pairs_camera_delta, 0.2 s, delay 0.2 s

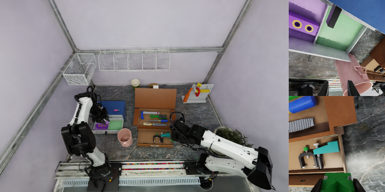R 199 266 778, -14 32 94, 95 31 4, 40. L -261 173 809, 32 66 68, 85 -51 10, 25. Camera 888, -1 -63 -77

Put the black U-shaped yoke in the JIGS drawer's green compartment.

R: position x=+28 y=+8 z=-11 rotation rx=+0.3 ry=-1.7 rz=+5.1 grip=-40 | L: position x=+32 y=+1 z=-14 rotation rx=+5.8 ry=+13.5 rz=+17.0 grip=-1
